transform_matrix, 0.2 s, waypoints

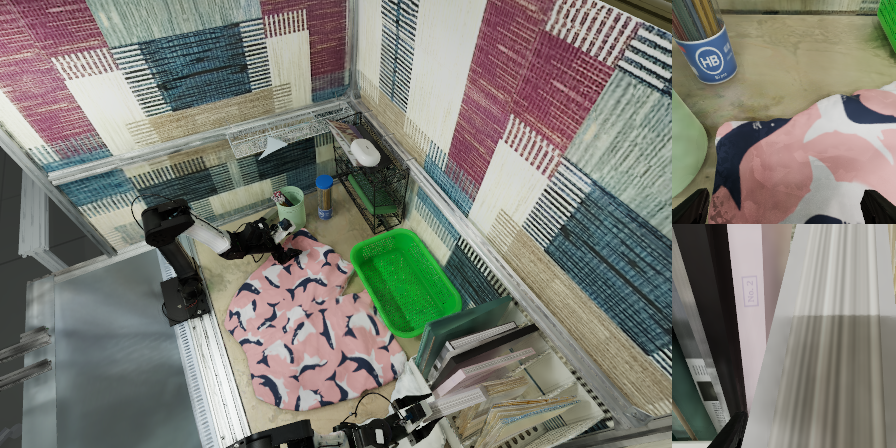R 492 -379 162, 100 -3 -2, -3 -100 -1, 49. L 383 303 64, 87 4 -49, 4 -100 -1, 94. Camera 199 -425 1152, 27 54 -80, 90 -44 0
right matrix: 0.023 -0.033 0.999 0.492 -0.010 -0.999 -0.033 -0.379 1.000 -0.009 -0.023 0.162; gripper: 0.049
left matrix: 0.492 0.039 0.870 0.383 0.013 -0.999 0.037 0.303 0.870 -0.007 -0.492 0.064; gripper: 0.094

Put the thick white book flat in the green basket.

right matrix: 0.023 -0.034 0.999 0.492 -0.010 -0.999 -0.033 -0.378 1.000 -0.009 -0.023 0.162; gripper: 0.048
left matrix: 0.492 0.038 0.870 0.383 0.013 -0.999 0.037 0.303 0.871 -0.007 -0.492 0.064
